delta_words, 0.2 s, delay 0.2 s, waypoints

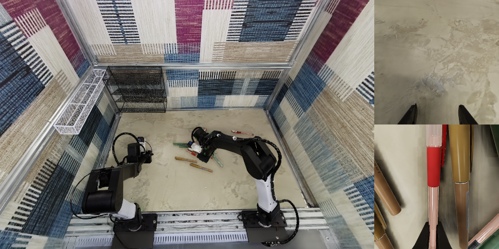R 90 875 445, -11 99 7, 52 0 86, 8. L -252 849 469, 7 69 72, 100 -8 -2, 46. Camera 888, -1 78 63, 100 1 0

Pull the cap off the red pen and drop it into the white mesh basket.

R right 7 up 10 near 6 tipnear 1 close 8 L right 21 up 62 near 8 tipnear 8 cw 2 tipright 19 close 8
